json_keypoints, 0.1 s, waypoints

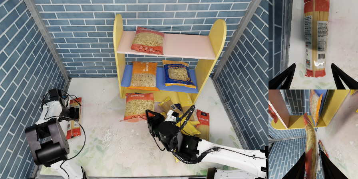R 261 -9 246, 87 42 -25, -22 -12 -97, 35. L 345 441 78, 25 8 -96, 19 -98 -3, 91. Camera -114 59 882, 64 0 -77, -1 -100 -1
{"right": {"points": [155.8, -59.4, 275.8, 266.6, -5.9, 272.2, 254.6, -12.7, 219.1]}, "left": {"points": [314.7, 431.6, 194.2, 355.6, 386.2, 76.9, 334.4, 495.4, 80.0]}}

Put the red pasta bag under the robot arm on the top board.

{"right": {"points": [161.3, -83.9, 359.4, 272.1, -38.8, 345.5, 268.4, -40.1, 325.8]}, "left": {"points": [310.6, 426.6, 192.9, 349.1, 377.6, 76.0, 328.7, 488.1, 76.9]}}
